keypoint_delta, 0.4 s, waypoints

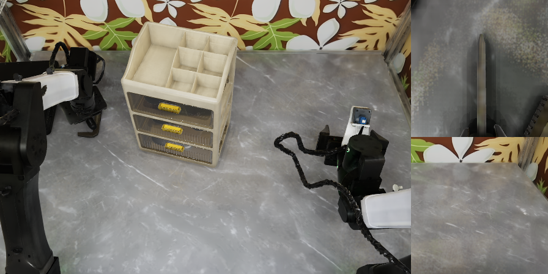R 332 676 484, 25 29 92, 97 -10 -23, 95. L -328 765 613, -26 89 38, 83 1 55, 17. Camera 779, 0 82 57, 100 0 0

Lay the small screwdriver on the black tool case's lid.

L502474497495499499504500505
